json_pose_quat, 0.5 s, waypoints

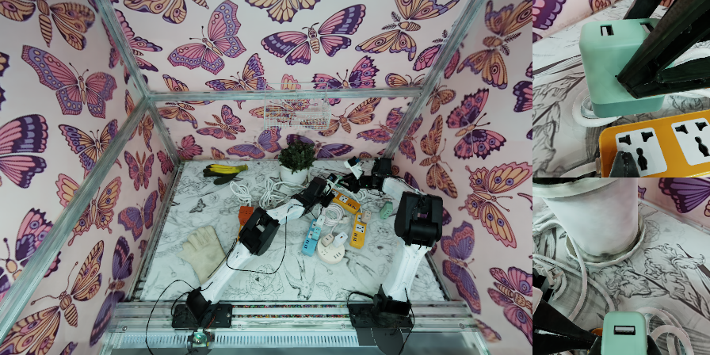R 518 -260 103, 50 70 -51, 75 -65 -17, 27. L 495 -219 44, 55 -69 -46, -78 -63 0, 0. Camera -122 71 898, 64 1 -77, 0 -100 -1
{"right": {"position": [0.518, -0.260, 0.103], "rotation": [0.269, -0.806, -0.324, -0.416], "gripper": 0.027}, "left": {"position": [0.495, -0.219, 0.044], "rotation": [0.226, 0.771, -0.368, 0.467], "gripper": 0.000}}

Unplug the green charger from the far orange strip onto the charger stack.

{"right": {"position": [0.522, -0.258, 0.126], "rotation": [0.272, -0.791, -0.334, -0.434], "gripper": 0.000}, "left": {"position": [0.496, -0.218, 0.032], "rotation": [0.216, 0.777, -0.365, 0.464]}}
